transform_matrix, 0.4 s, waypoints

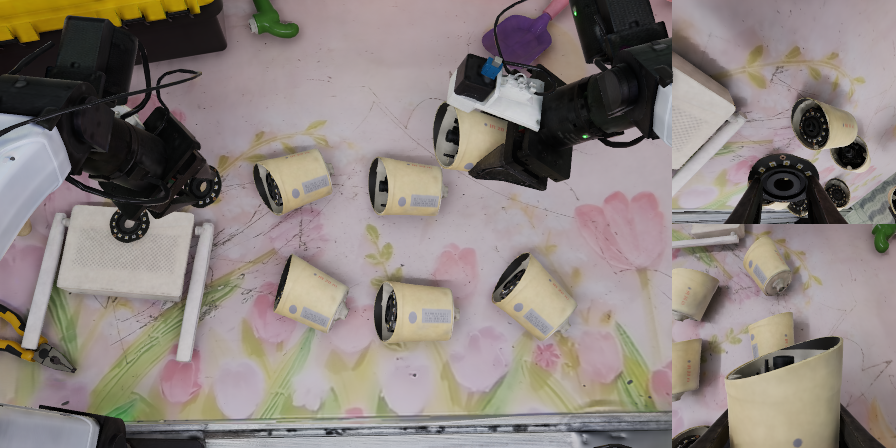R 339 -95 131, 6 66 -75, 99 -16 -6, 63. L 297 215 122, 13 -34 -93, 68 -65 33, 33. Camera -5 2 861, 33 8 -94, 3 -100 -7
right matrix: 0.158 0.986 0.061 0.339 0.731 -0.159 0.664 -0.095 0.664 -0.060 -0.745 0.131; gripper: 0.063
left matrix: 0.722 0.680 0.125 0.297 0.675 -0.655 -0.339 0.215 -0.149 0.330 -0.932 0.122; gripper: 0.033

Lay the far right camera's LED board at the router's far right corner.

right matrix: 0.185 0.979 0.090 0.337 0.791 -0.202 0.577 -0.142 0.583 -0.035 -0.812 0.088; gripper: 0.022
left matrix: 0.597 0.800 0.053 0.280 0.797 -0.585 -0.151 0.243 -0.090 0.132 -0.987 0.102; gripper: 0.000
